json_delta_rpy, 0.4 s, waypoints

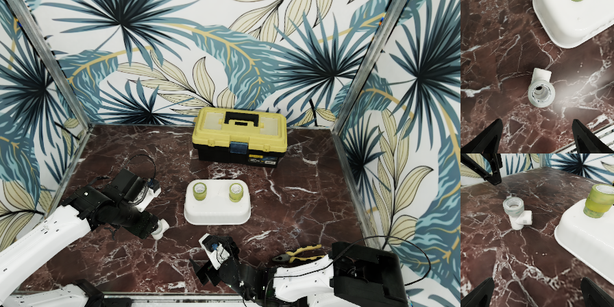R 147 -4 94, 63 67 -39, 73 -69 1, 89. L 215 176 148, 28 -17 -94, -51 -86 0, 77. Camera -115 -58 883, 62 -2 -78, 0 -100 3

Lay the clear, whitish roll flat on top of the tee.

{"right": {"position": {"x": 0.0, "y": -0.1, "z": -0.2}, "grip": 1.00}, "left": {"position": {"x": -4.9, "y": 1.9, "z": 7.2}, "rotation": {"roll": -0.3, "pitch": 0.4, "yaw": -0.1}, "grip": 0.87}}
